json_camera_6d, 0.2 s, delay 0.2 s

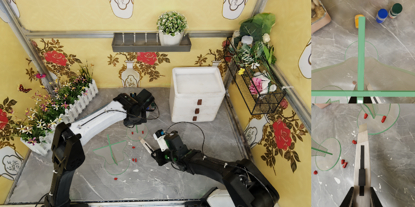R -2 245 872, -61 17 77, 75 -17 63, 25. L -98 83 892, -6 29 96, 99 -9 9, 5. Camera 894, 1 -64 -76
{"right": {"position": [-0.002, 0.245, 0.872], "rotation": [-0.242, -0.970, 0.024, 0.754, -0.173, 0.634], "gripper": 0.025}, "left": {"position": [-0.098, 0.083, 0.892], "rotation": [-0.111, -0.954, 0.278, 0.992, -0.090, 0.088], "gripper": 0.005}}

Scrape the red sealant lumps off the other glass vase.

{"right": {"position": [-0.001, 0.247, 0.877], "rotation": [-0.241, -0.970, 0.035, 0.759, -0.166, 0.630], "gripper": 0.000}, "left": {"position": [-0.100, 0.089, 0.893], "rotation": [-0.103, -0.952, 0.289, 0.993, -0.082, 0.085], "gripper": 0.000}}
